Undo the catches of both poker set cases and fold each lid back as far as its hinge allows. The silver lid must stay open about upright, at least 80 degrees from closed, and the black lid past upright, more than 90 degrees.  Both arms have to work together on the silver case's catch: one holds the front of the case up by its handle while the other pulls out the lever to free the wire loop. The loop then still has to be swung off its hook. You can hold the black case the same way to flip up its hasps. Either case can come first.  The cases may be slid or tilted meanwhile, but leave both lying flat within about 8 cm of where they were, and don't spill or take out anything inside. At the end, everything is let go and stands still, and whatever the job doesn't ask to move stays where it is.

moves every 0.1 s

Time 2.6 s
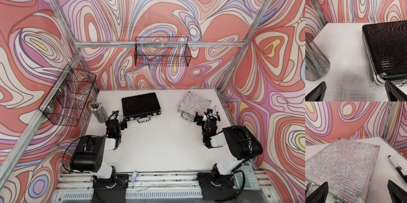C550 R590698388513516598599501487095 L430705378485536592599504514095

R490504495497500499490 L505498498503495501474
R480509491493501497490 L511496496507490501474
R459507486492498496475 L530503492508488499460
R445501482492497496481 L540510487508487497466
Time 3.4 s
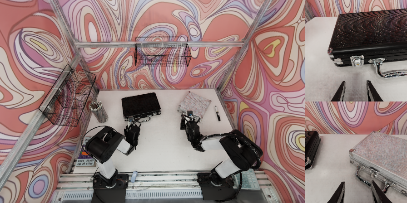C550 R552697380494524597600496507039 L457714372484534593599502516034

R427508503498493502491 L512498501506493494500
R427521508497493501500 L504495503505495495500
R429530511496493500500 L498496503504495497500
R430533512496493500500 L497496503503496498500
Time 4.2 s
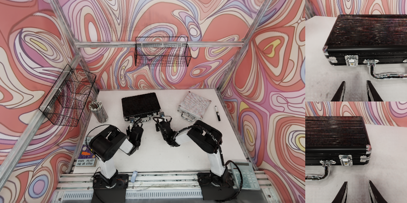C550 R510712384476531592597497526034 L460713372482531593598496520034

R480508504 L499498501
R489505502
R495503500
R496502501
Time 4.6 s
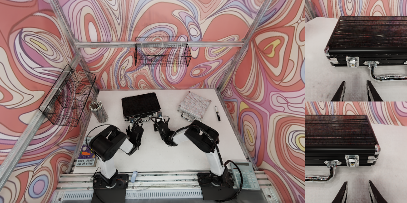C550 R507714385475531592596497527034 L459713372481530593598497522034

R496502501
R496502501
R496501500
R497502500
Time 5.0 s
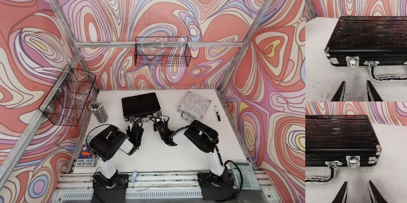C550 R506714385475531592596498527034 L459713372480530593598497522034

R498501500
hold
hold
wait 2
R498503507 L498502508502501498500
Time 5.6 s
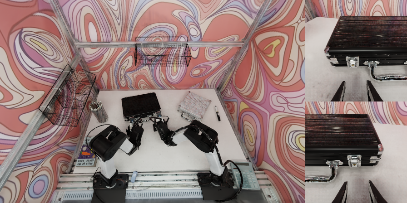C550 R505714385474531592596498528034 L459713372481530593598496522034

R496507513501501500500 L497503516503501497500
R495510516 L495508519502501497500
R495512516 L493509519
R498507516 L494508517501502500500
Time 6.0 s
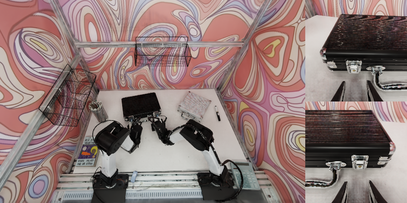C550 R502718388474532591596498528034 L457717377480530593597494523034

R499502518501501500500 L495507515500502501500
R501499516 L496503513
R501499514 L497501512
R503501510501500498500 L497501508499501501500
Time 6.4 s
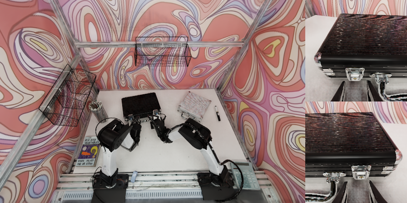C550 R501718392475530592596499527034 L456718381479529594597494523034

R504502508 L497502506
R504502506 L498502504
R504501505 L497504501
R504501505 L497505500497501502500
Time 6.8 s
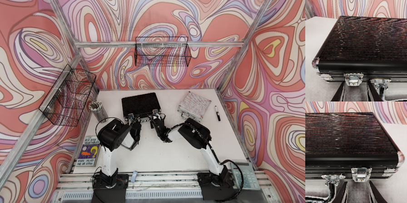C550 R500718393475530592596499527034 L456717382479528594597493523034

R505501504 L497506500497501502500
R505501504 L497506500497501502500
R504500503 L498505500498501501500
R502500502 L499504499
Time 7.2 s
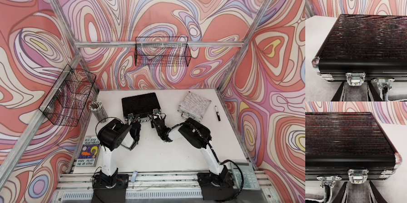C550 R502719394475530592596497527034 L456718382479529593597495523034

L500502499
hold
hold
hold
R500500500500501500490 L499500499500500500490
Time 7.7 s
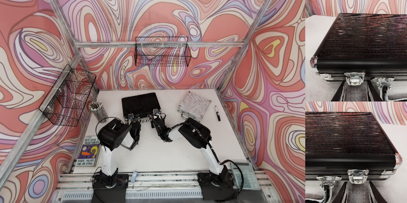C550 R502719394475530592596497527032 L456719382480530593597495522031

R500500500500501500490 L499500499500500500490
R500500500500501500494 L499500499500500500494
hold
hold
hold
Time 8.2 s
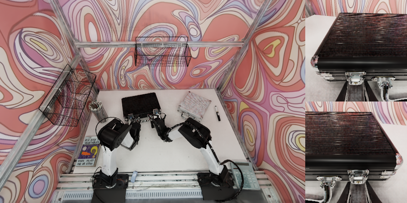C550 R501719394475531592596497527024 L456719382480530593597495522024

R500500502 L500499501
R500499504 L499499503
R500499503 L499498503
R501499502 L500498503
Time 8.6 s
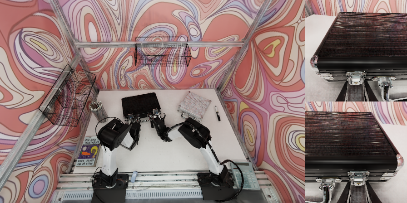C550 R501719395476531592596496526024 L455719382481530593597495522024

L500498502
L500498502
L500498502
L500498502
L500498502
L500498502
L500498502
L500498502
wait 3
R500499500501500500495 L499499501500500501495
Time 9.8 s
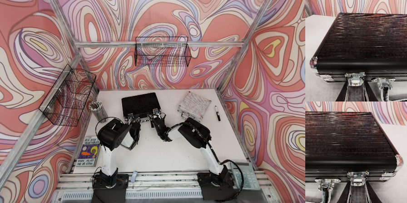C550 R502719395476531592596496526024 L455719383481530593597495522024

R500499500501500500495 L499500501500500501495
R499499500501500500490 L499500501500500501490
R500499500501500500495 L499499500500499500495
R500499500501500500495 L499500500500500500495
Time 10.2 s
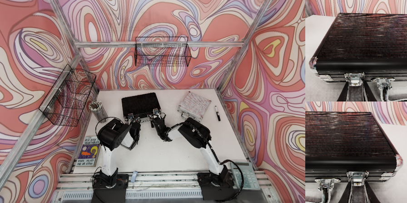C550 R502719395476531592596496526021 L456719383481530593598495522021

R506516490487499492495 L496521485481501503495
R513533480473498484505 L493541468461502506505
R518534472461498480500 L492541457447502502500
R524534464453498477500 L492541445439503499500
